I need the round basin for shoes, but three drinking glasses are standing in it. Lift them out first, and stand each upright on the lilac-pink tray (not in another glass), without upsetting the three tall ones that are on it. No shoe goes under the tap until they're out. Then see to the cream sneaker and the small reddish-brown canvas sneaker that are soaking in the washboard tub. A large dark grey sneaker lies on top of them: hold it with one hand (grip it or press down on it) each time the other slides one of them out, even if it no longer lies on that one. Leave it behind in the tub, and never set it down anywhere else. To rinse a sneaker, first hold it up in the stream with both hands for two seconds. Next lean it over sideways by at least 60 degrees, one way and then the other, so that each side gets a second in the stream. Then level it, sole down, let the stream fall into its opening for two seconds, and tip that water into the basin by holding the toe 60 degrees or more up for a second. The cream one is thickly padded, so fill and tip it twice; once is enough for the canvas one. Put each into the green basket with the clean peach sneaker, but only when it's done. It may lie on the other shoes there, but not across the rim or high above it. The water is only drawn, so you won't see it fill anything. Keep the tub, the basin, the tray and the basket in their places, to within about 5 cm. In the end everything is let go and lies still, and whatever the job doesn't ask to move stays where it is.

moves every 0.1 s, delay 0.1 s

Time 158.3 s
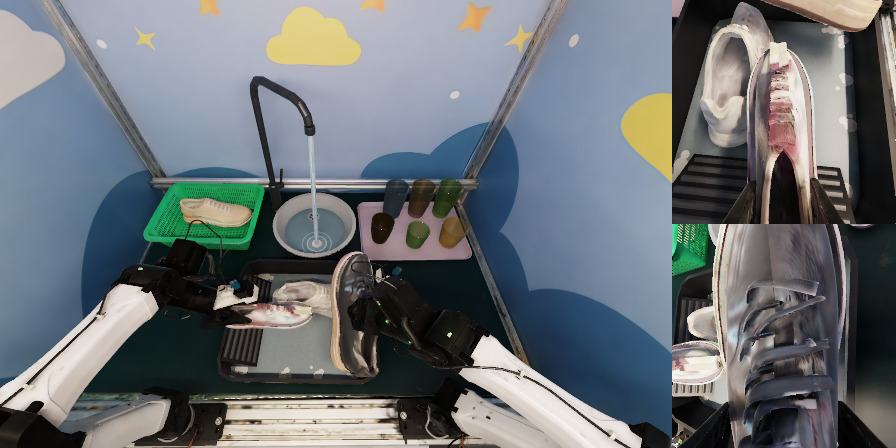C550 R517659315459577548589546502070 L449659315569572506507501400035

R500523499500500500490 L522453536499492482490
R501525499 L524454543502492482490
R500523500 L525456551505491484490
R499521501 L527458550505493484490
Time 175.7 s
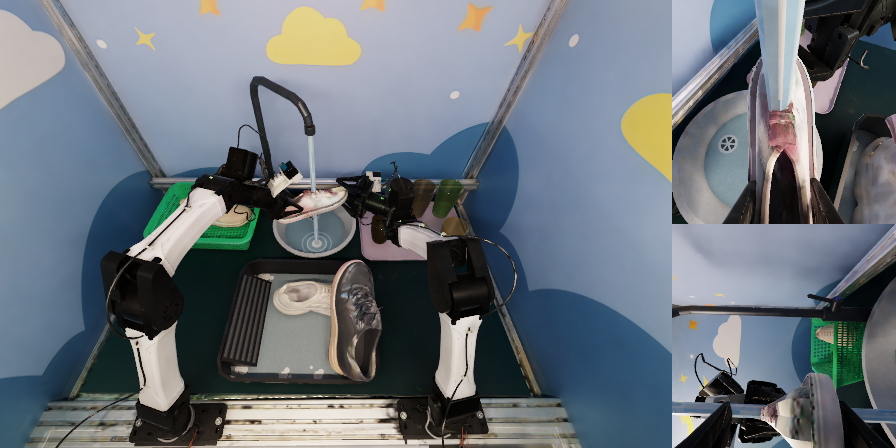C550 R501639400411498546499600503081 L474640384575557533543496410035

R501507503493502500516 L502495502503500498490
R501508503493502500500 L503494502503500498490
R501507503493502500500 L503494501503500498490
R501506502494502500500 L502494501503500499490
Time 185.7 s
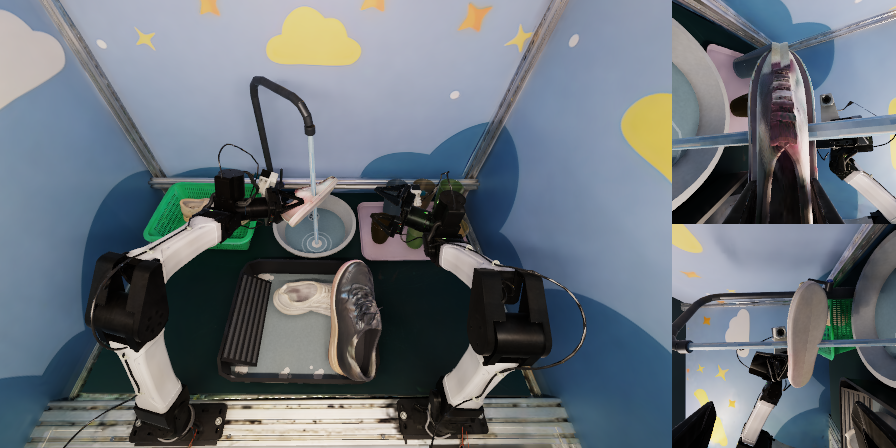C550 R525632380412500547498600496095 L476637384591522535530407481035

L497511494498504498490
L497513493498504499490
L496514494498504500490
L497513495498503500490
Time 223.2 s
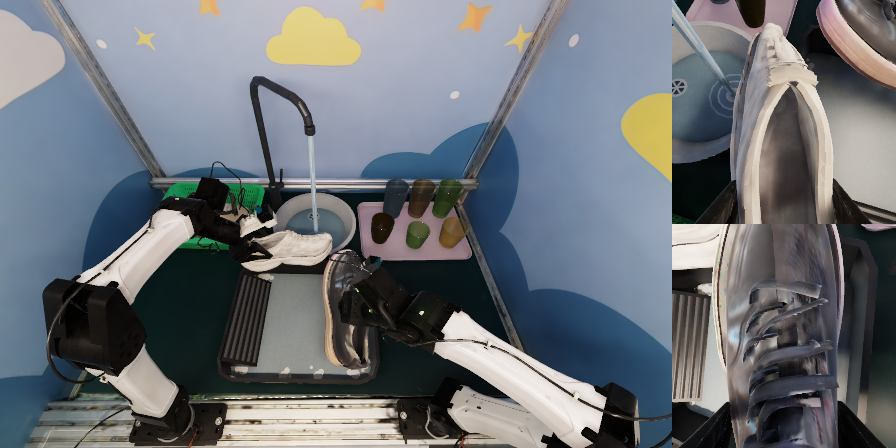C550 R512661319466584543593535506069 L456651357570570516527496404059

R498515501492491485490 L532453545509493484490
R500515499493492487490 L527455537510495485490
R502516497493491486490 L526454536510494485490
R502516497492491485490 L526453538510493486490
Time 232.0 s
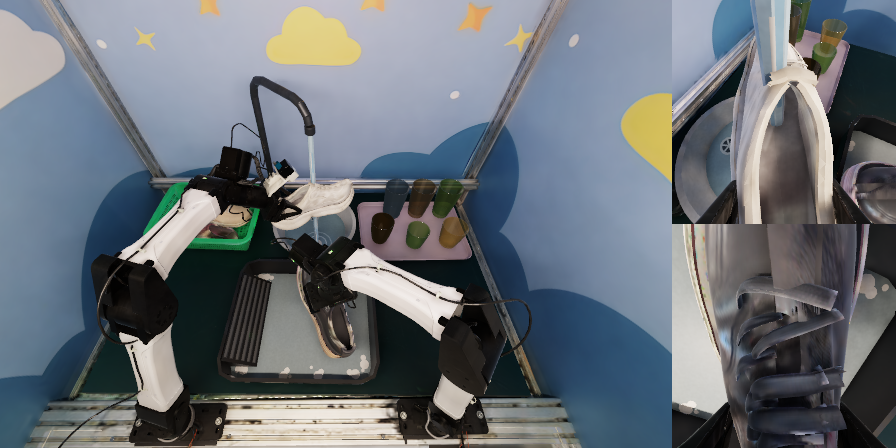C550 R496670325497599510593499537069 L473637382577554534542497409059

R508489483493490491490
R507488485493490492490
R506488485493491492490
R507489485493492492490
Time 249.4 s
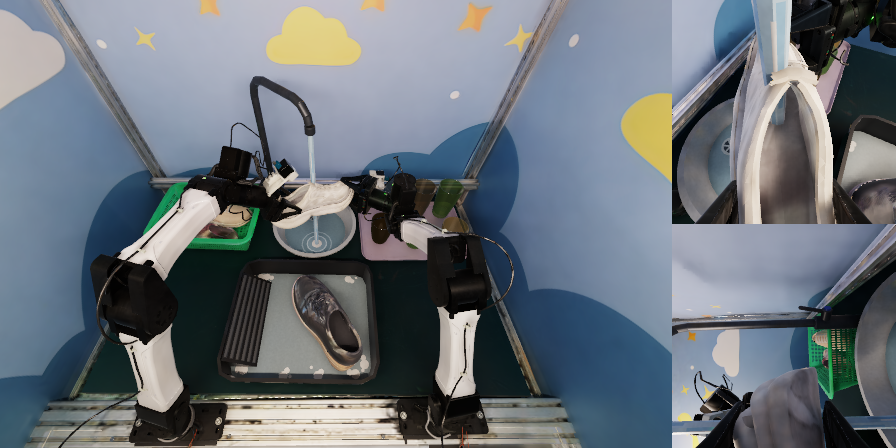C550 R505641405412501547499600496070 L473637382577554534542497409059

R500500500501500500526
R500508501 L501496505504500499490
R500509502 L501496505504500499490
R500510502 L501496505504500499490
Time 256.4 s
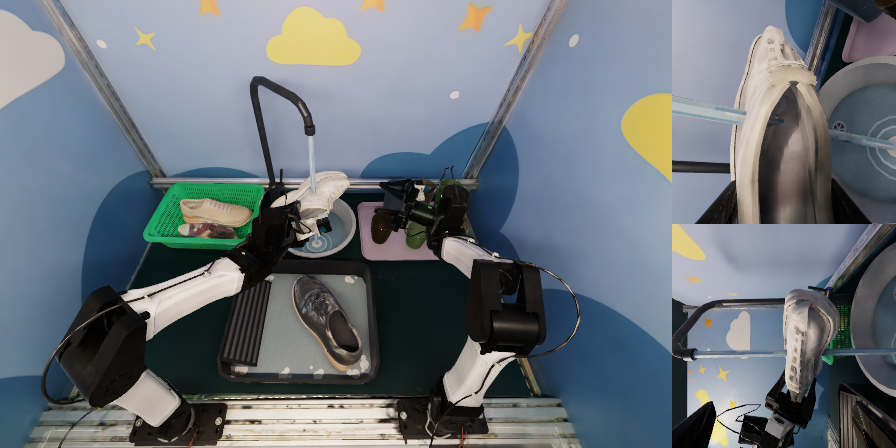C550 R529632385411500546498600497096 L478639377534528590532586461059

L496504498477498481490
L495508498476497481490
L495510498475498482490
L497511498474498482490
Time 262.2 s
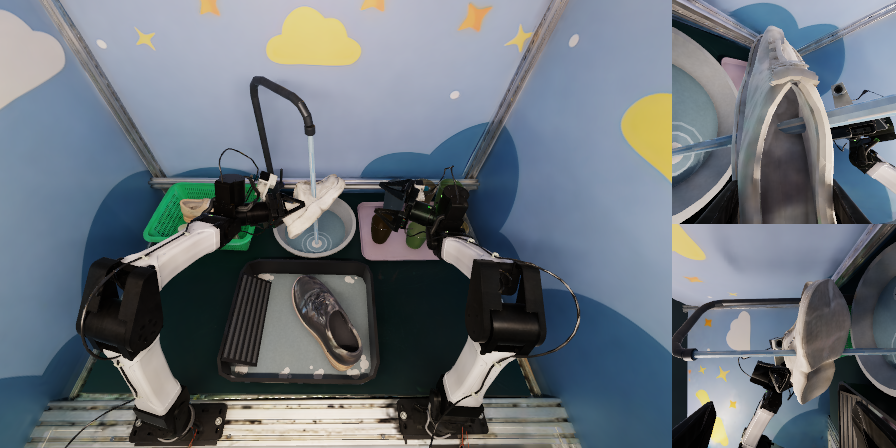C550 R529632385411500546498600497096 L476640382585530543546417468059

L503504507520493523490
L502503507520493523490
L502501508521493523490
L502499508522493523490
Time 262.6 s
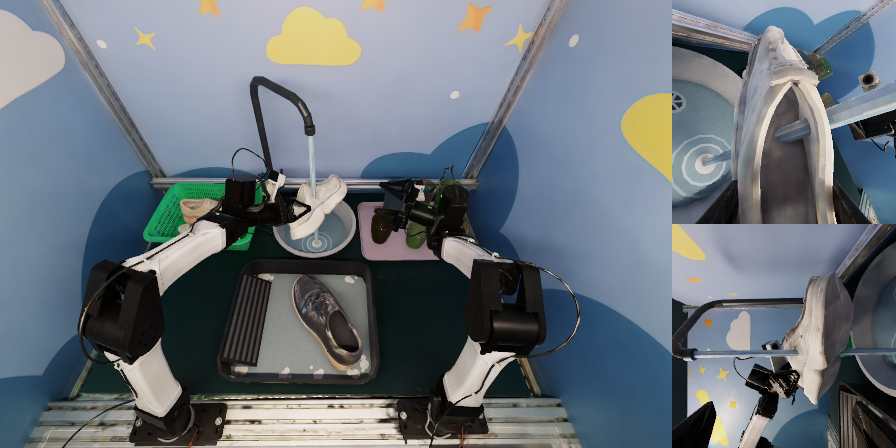C550 R529632385411500546498600497096 L478644383576540551563435457059

L502497509522493523490
L502495510523493522490
L501493511523493522490
L501492511524492522490
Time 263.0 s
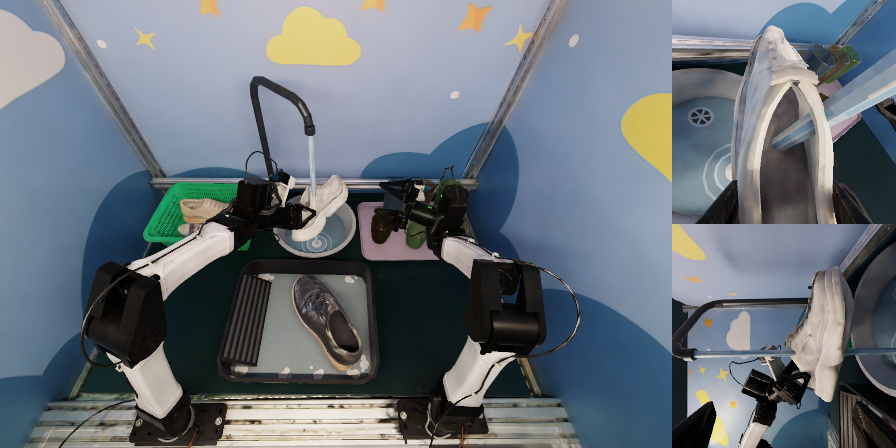C550 R529632385411500546498600497096 L481646383565546560576459449059

L500491511524492522490
L500490512524492521490
L498489511521492517490
L497489512519492514490
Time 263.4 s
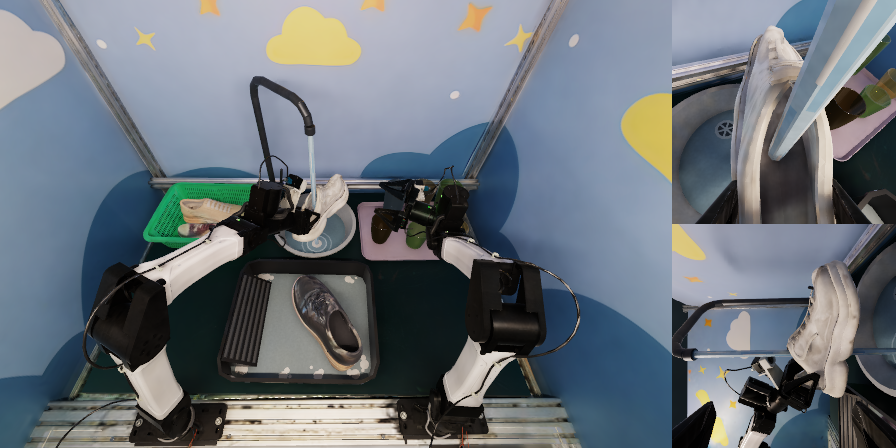C550 R529632385411500546498600497096 L483648384555549568582485445059

L496488511515493508490
L496488509511494504490
L496490508508495501490
L497491506507495500490
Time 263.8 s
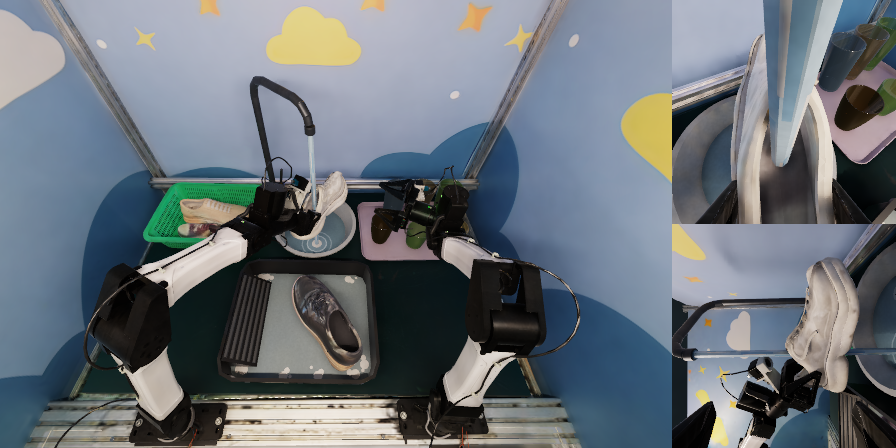C550 R529632385411500546498600497096 L483647385550547572584495445059

L498491506506496500490
L498491506506495499490
L498492505505496499490
L499494503504497499490
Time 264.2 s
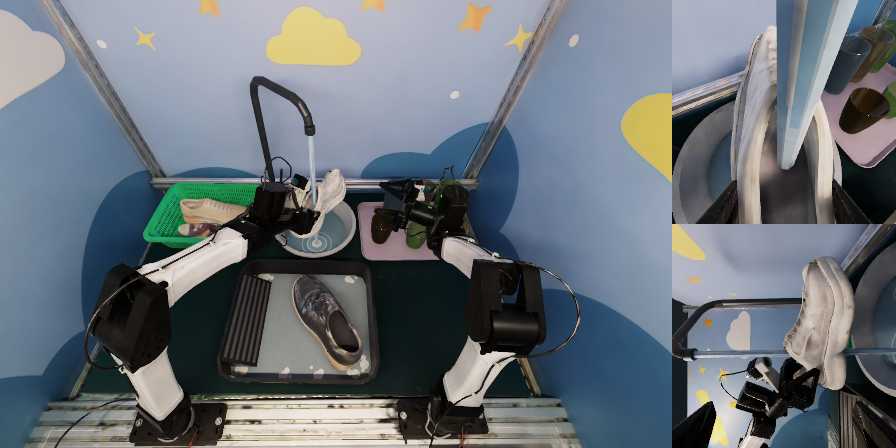C550 R529632385411500546498600497096 L482646386548545575585497447059

L499497501
hold
L500501498
hold
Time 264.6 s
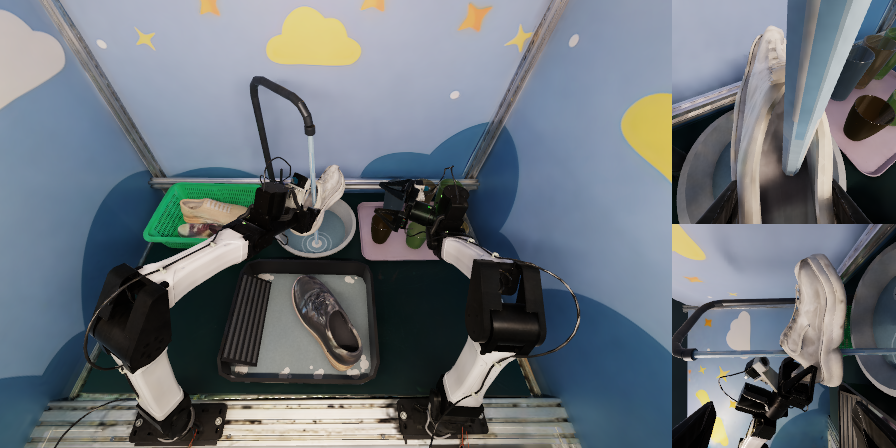C550 R529632385411500546498600497096 L482645387547543577586498449059

hold
hold
hold
hold
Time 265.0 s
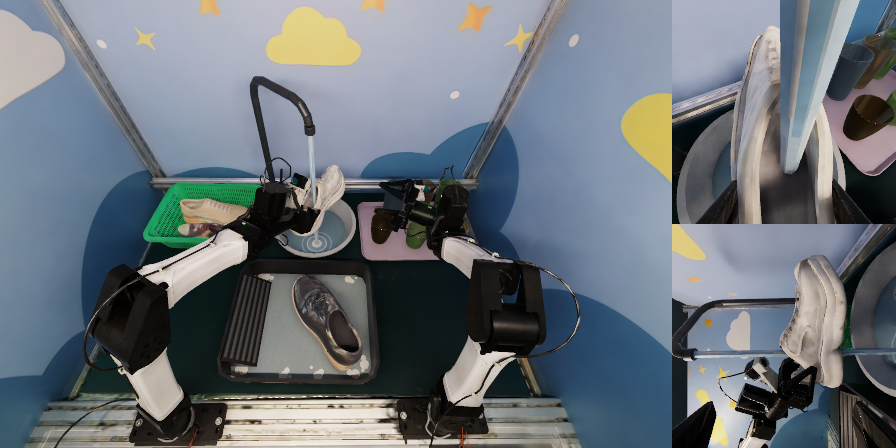C550 R529632385411500546498600497096 L482645387547543577586498449059

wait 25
L499497502502501498490
L499494504505501497490
L498487509511501492490
L499478513517502488490
L498467518522503485490
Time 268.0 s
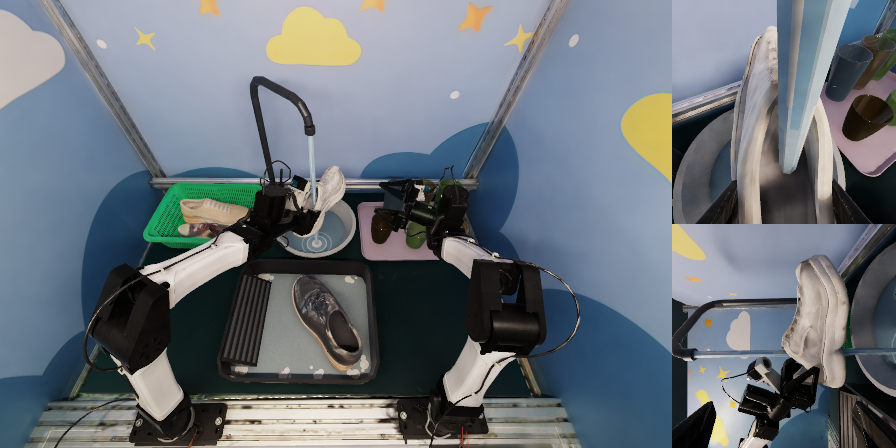C550 R529632385411500546498600497096 L482646387549540578585497448059

L497458522525503483490
L497454523527503481490
L499458522528503481490
L500467521526504482490
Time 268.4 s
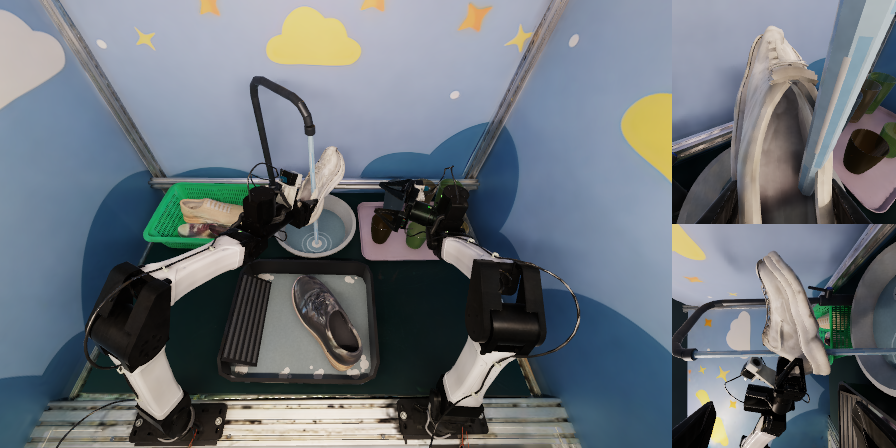C550 R529632385411500546498600497096 L480634392554512583584496446059

L500477521524504483490
L499481521523505484490
L497478520524504484490
L496470520525504483490
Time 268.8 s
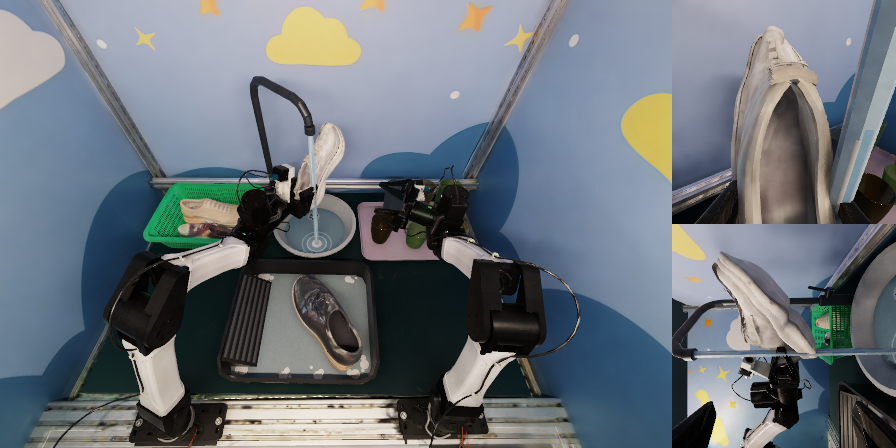C550 R529632385411500546498600497096 L480631398557488582582495443059

L496459519527504482490
L495451517529504481490
L493451515529504481490
L492457514528503482490
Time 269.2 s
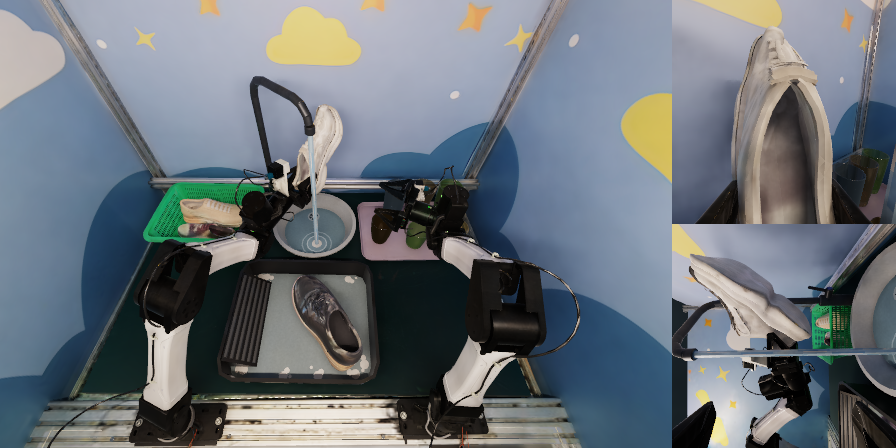C550 R529632385411500546498600497096 L480623404555465575579495439059

L491467514525503483490
L492480513519502486490
L493491512513502490490
L495502510506501494490
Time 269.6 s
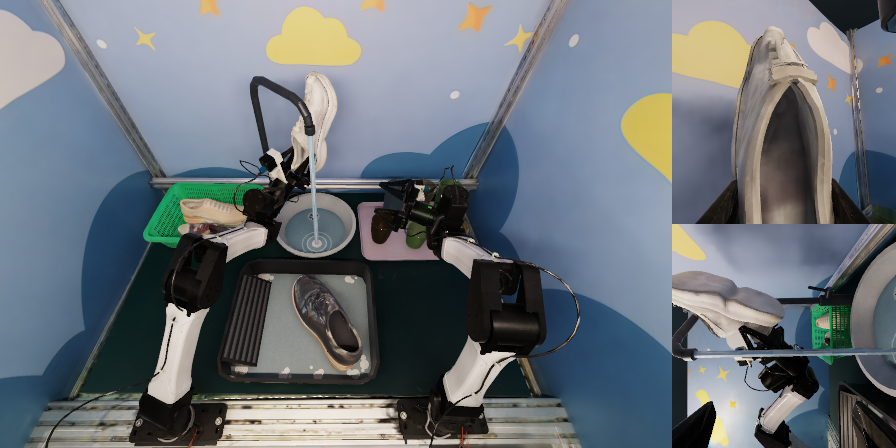C550 R529632385411500546498600497096 L479609408549435558576500436059

L496508510501500497490
L497514511
L498517513497499501490
L499518514496499501490
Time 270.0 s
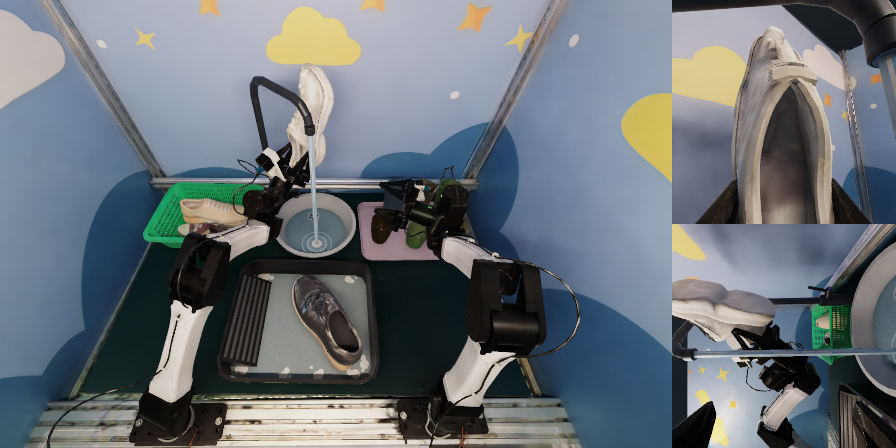C550 R529632385411500546498600497096 L478606407547431554576500435059

L499519515495499501490
L499519514495499501490
L499515512496499501490
L500509508497499501490
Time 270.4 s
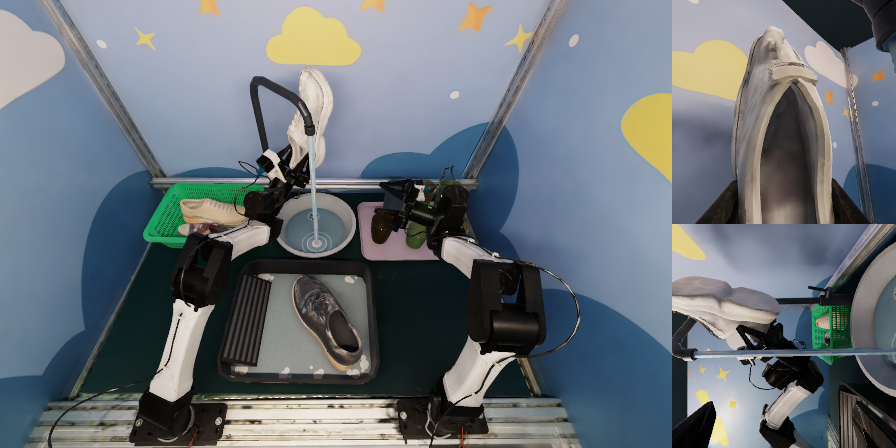C550 R529632385411500546498600497096 L478611409547432556576499435059

L500501504
L500497500
L500495498
L500495498
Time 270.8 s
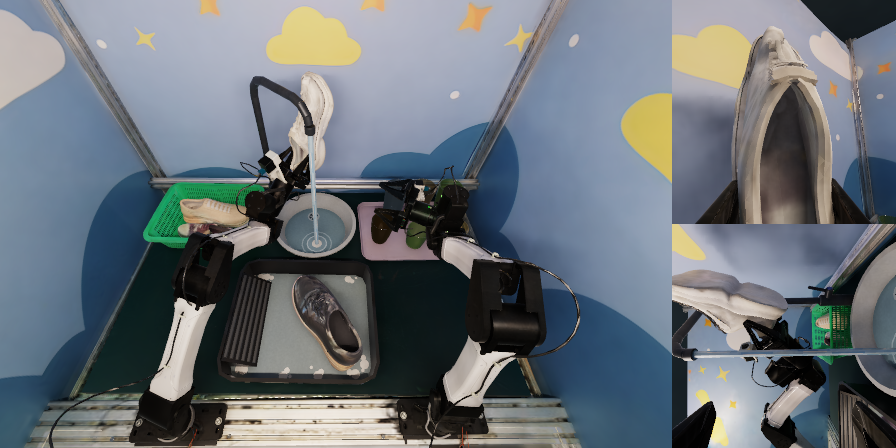C550 R529632385411500546498600497096 L478612411548434558576498435059

L500495498
L500495498
L500496498
L500497498
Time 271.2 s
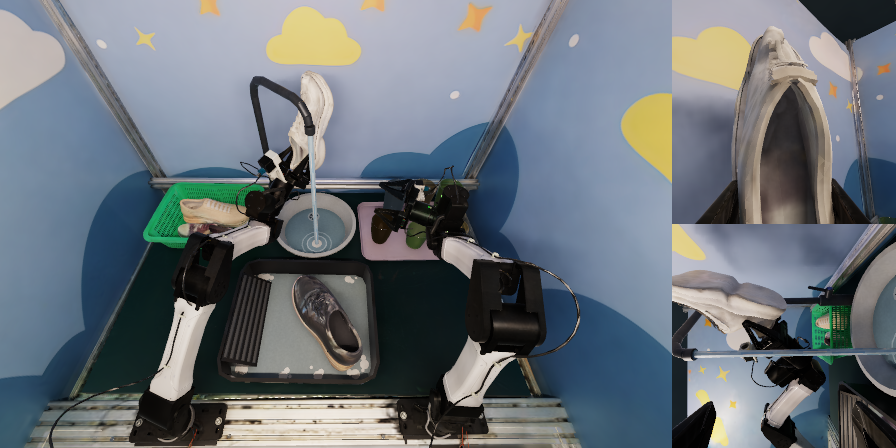C550 R529632385411500546498600497096 L478612411547434558576498436059

L500497498
L499497498
L499497498
L499497498
L499497498
L499497498
L500498498
L500498498
L499498499
L500501497498500502490
L501504494495500503490
L502512490489499508490
L503515486486498511490
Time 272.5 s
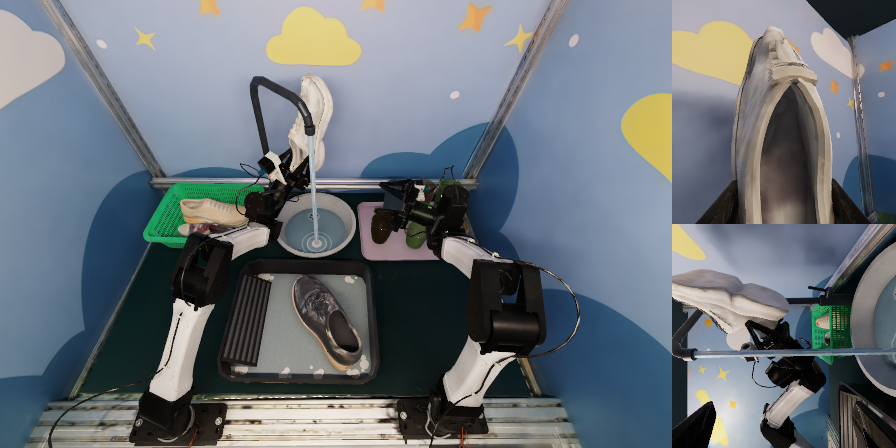C550 R529632385411500546498600497096 L477615410549438562577496436059

L504517484483497514490
L507518482483497515490
L509521482482498516490
L511526482481498517490
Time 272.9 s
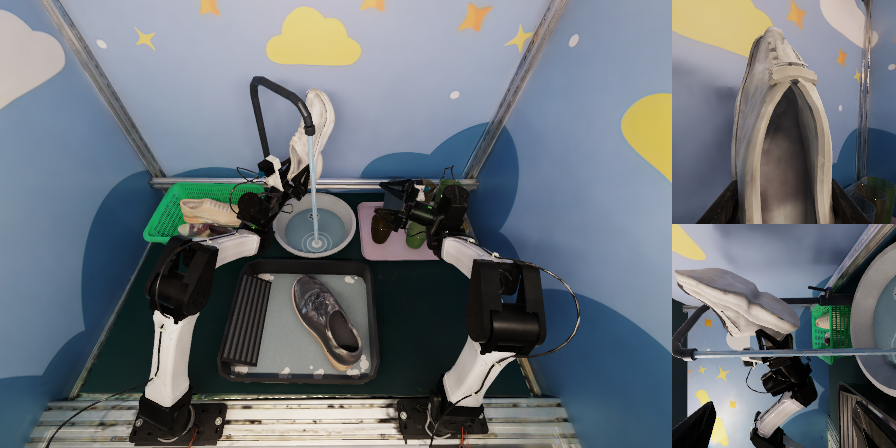C550 R529632385411500546498600497096 L477619405553455572579495439059

L510530484480498517490
L508533484479498517490
L507533484479498517490
L507533484479498518490
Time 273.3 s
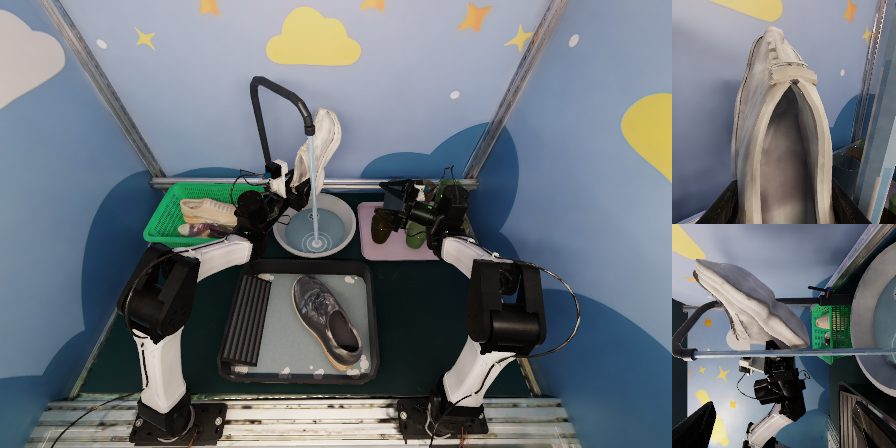C550 R529632385411500546498600497096 L479627399556482581581494442059

L506531483479498518490
L506531482479498518490
L506531481479499517490
L505530482481499516490
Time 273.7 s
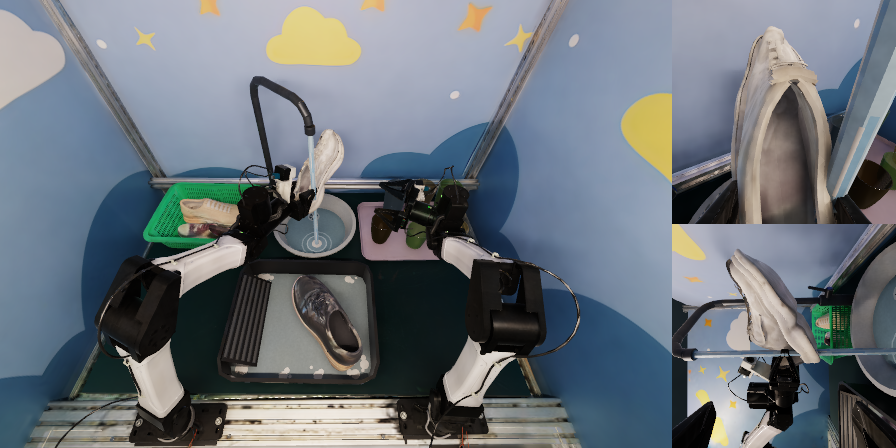C550 R529632385411500546498600497096 L480634394554509584584494446059

L504523486485500512490
L504514489488500510490
L504503491492501508490
L506492493496501506490
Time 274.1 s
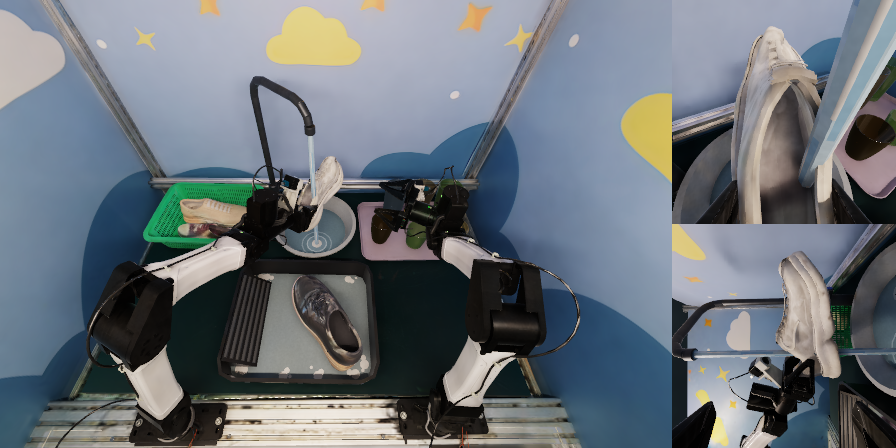C550 R529632385411500546498600497096 L480645390550531581586495449059

L507486493498502504490
L508484494499502503490
L508485494499502503490
L507487494498502503490
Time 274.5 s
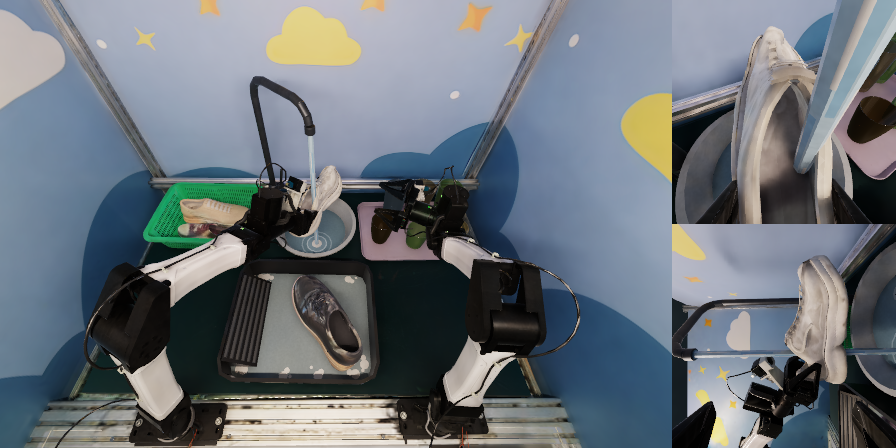C550 R529632385411500546498600497096 L480648387547541578587496450059

L507487495499502502490
L507486497
L507484499503502499490
L507482500504503498490
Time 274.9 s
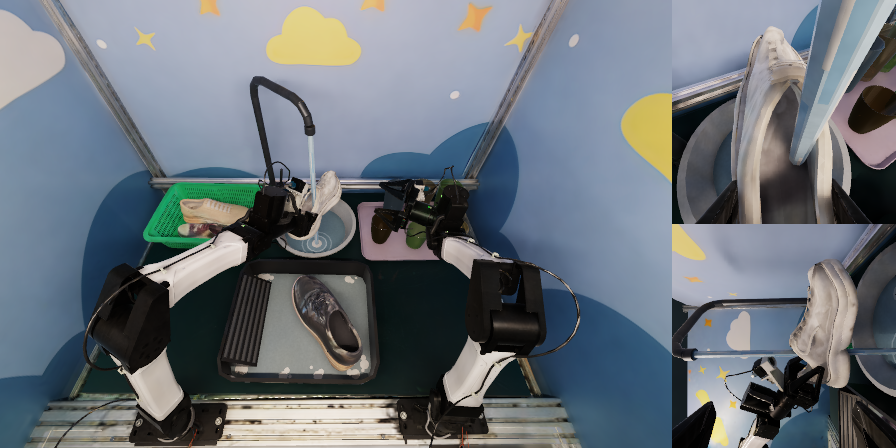C550 R529632385411500546498600497096 L480650386545547576587497451059

L508480501505503498490
L508480501505503498490
L508481501505503498490
L506485500504502498490
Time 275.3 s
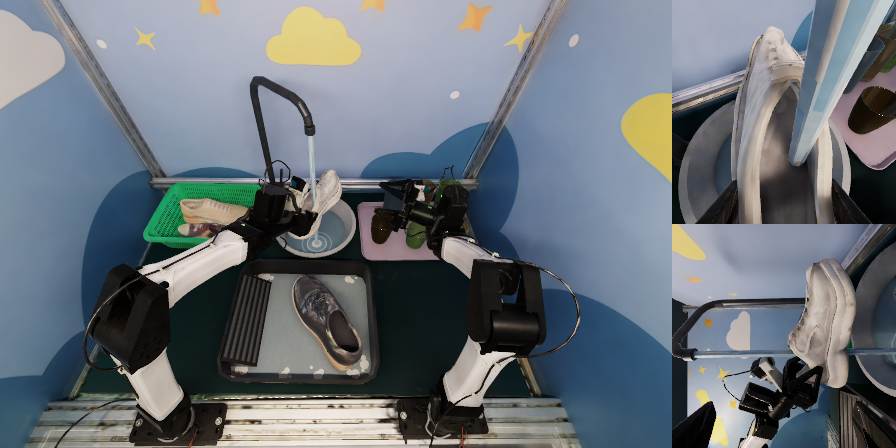C550 R529632385411500546498600497096 L481647386545545577587498450059

L504491499502502498490
L502496500
L501499501
hold
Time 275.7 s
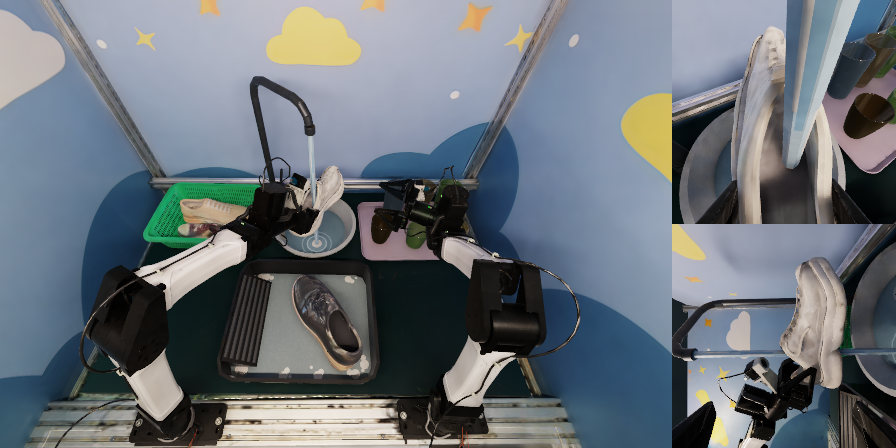C550 R529632385411500546498600497096 L481645386547544577586498449059

hold
hold
hold
hold
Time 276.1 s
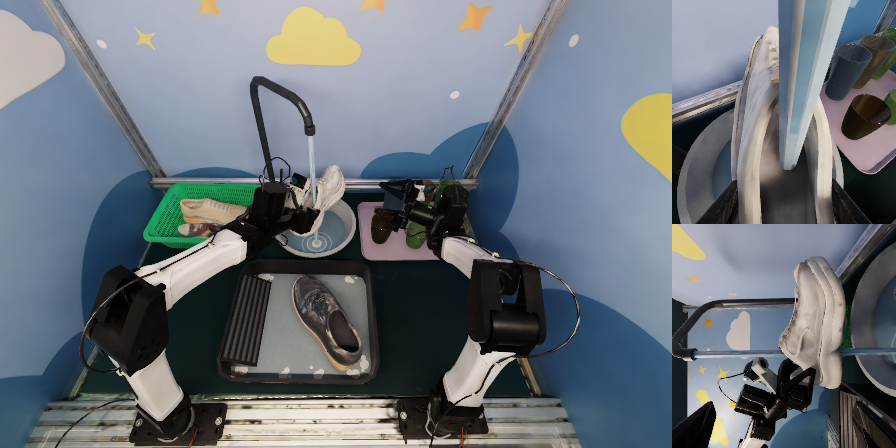C550 R529632385411500546498600497096 L482644386548543577586498448059

hold
L500502500
L500502500
L500502500
L499503500
L500502500
L500502500
L500502500
L499502500
L499502500
L500502500
L500502500
L500502500
L499502500
L500502500
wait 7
L499502500
hold
hold
hold
hold
L500498502502500499490
L499495504505500497490
L499488509511501492490
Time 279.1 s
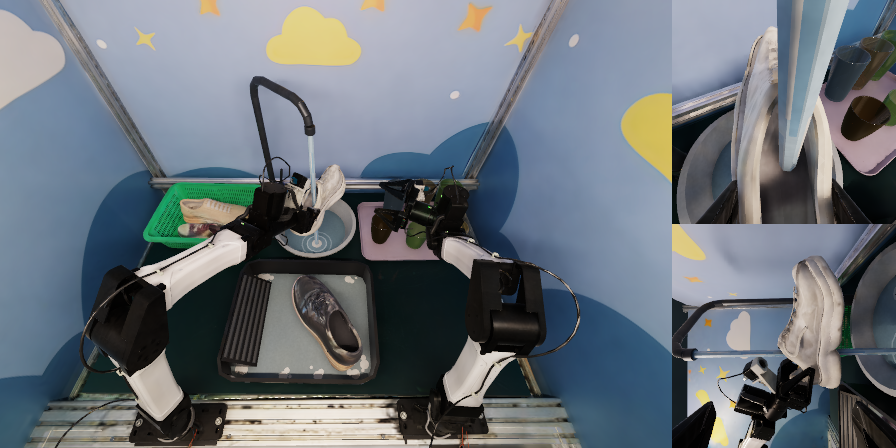C550 R529632385411500546498600497096 L482644386548542577586498448059

L499481514516502488490
L497477517520503486490
L496473519522503484490
L497471520524503483490
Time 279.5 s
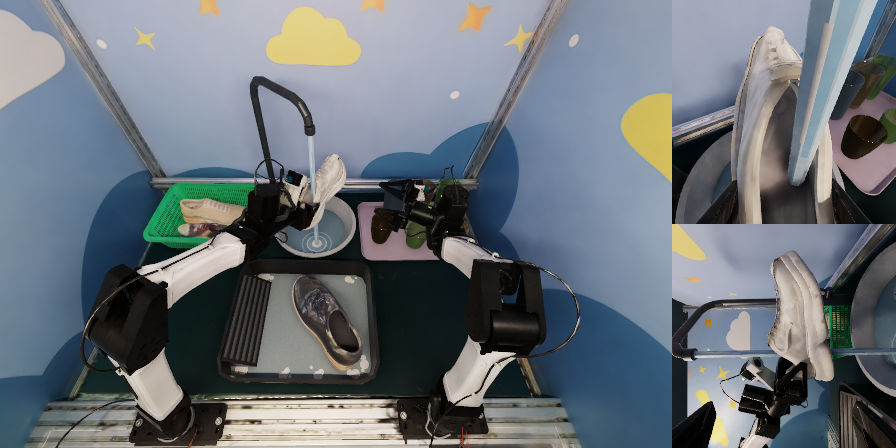C550 R529632385411500546498600497096 L481638390552524582585497447059

L499473519524504483490
L500477517523505483490
L500477516523505483490
L498476515523505483490
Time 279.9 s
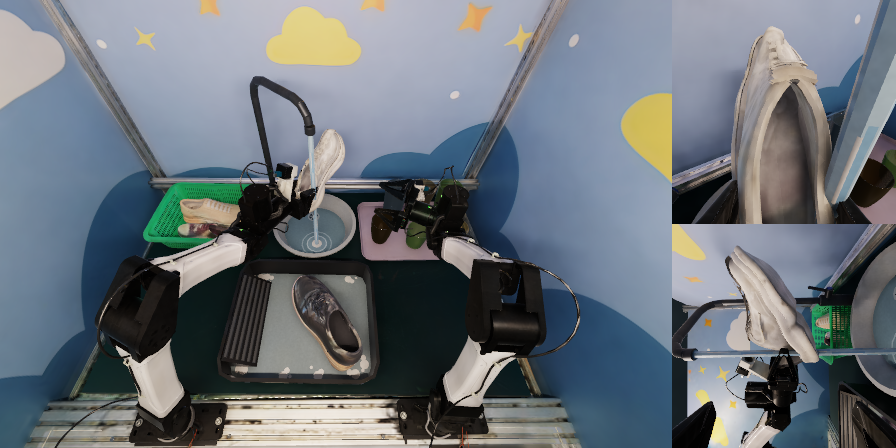C550 R529632385411500546498600497096 L480631397556498583583496444059

L497472514524505483490
L497466514525505483490
L496458513527504482490
L495454511529504481490
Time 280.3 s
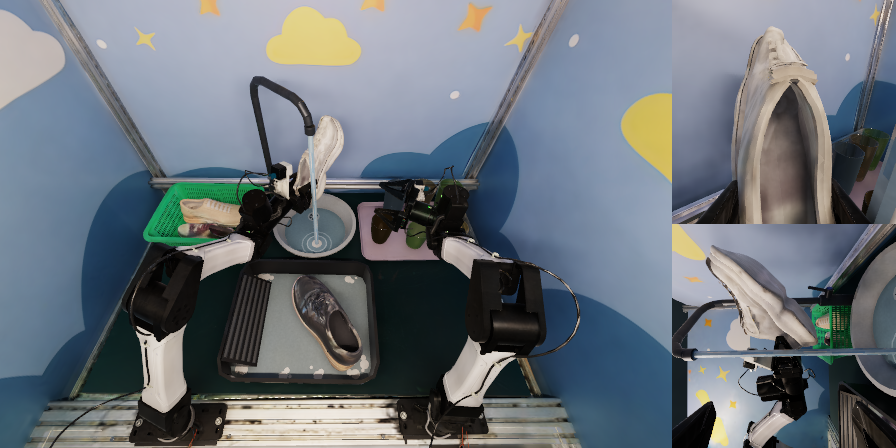C550 R529632385411500546498600497096 L480628404556476579580495441059

L493455509528504481490
L492460509527504482490
L492467509524503483490
L492478507519503486490
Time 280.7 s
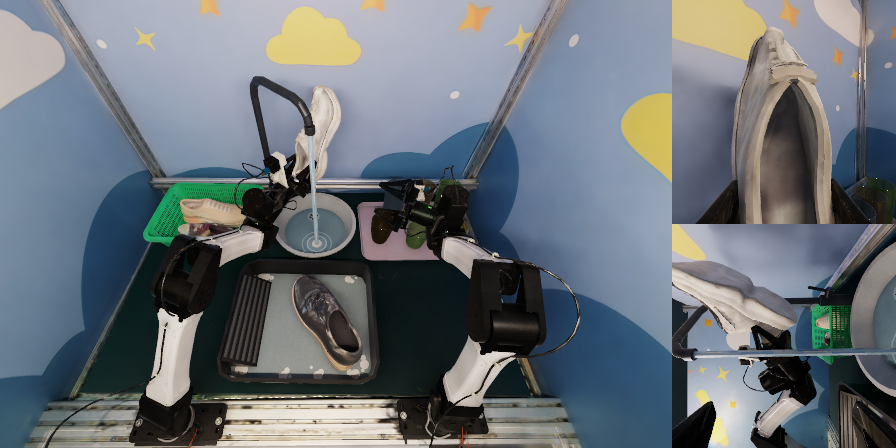C550 R529632385411500546498600497096 L480614409552445565577498437059

L493488506513502490490
L495499505506501494490
L496506506
L498512507
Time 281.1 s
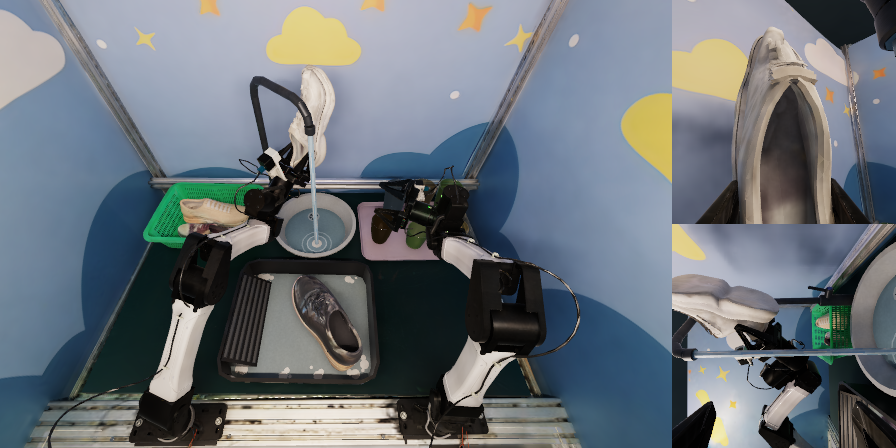C550 R529632385411500546498600497096 L479608408548432555576501435059

L499516510495500500490
L499518511494500501490
L499518512494500501490
L500517512494499501490
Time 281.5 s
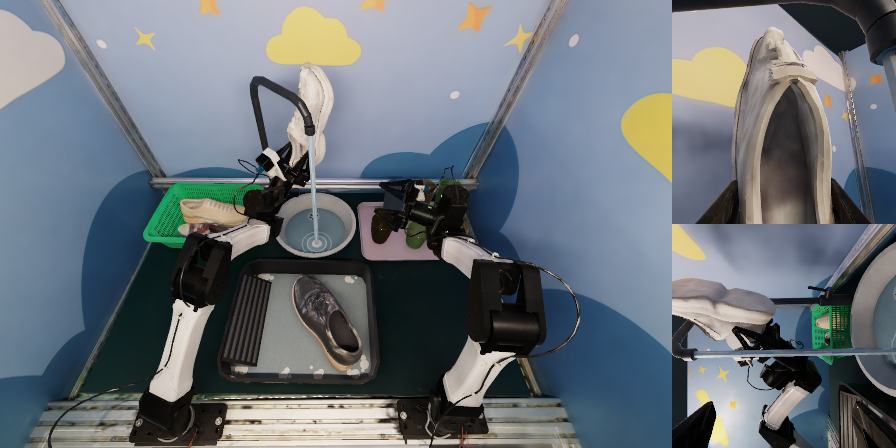C550 R529632385411500546498600497096 L478607408547430554576501435059

L500515510495499501490
L501510507496499501490
L500503504
hold
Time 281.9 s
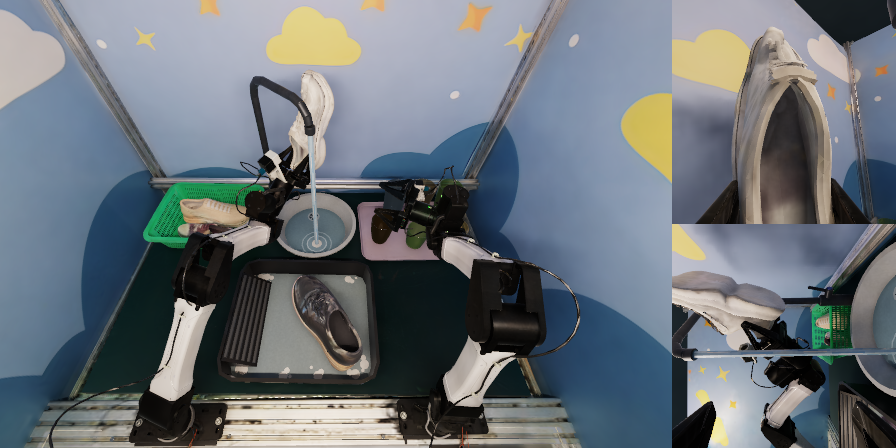C550 R529632385411500546498600497096 L478612410548434557576499435059

L499497499
L498497499
L498497499
L499497499
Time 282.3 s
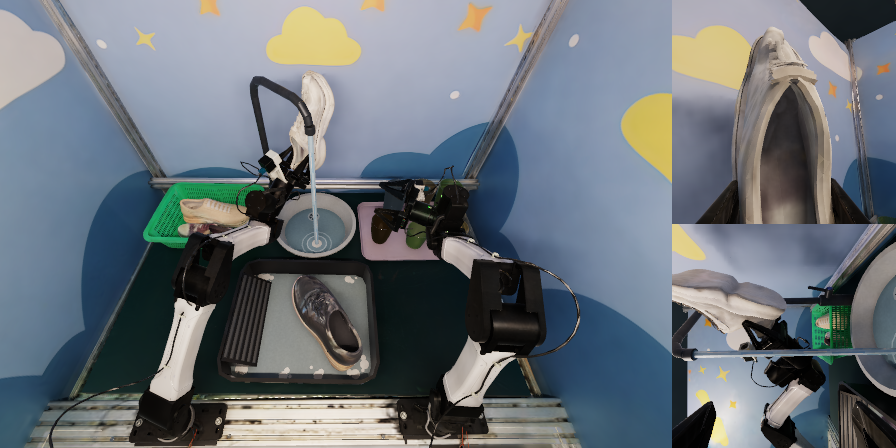C550 R529632385411500546498600497096 L478612411548434558576498435059

L499497498
L499497498
L499497498
L500497498
